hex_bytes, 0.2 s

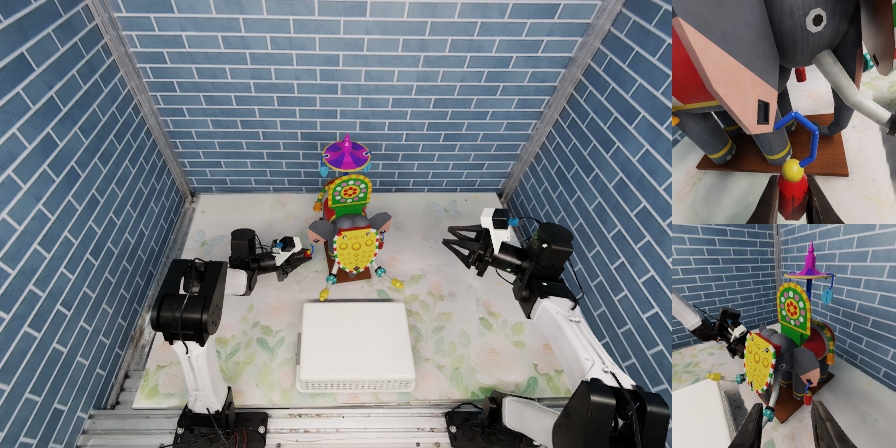R 265 581 450, -87 5 50, 50 1 87, 34. L -74 779 533, 90 22 37, 32 24 -92, 19. Camera 882, 1 77 64, 100 -1 0

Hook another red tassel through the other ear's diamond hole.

800800800800800800A02800800800800800800DEA
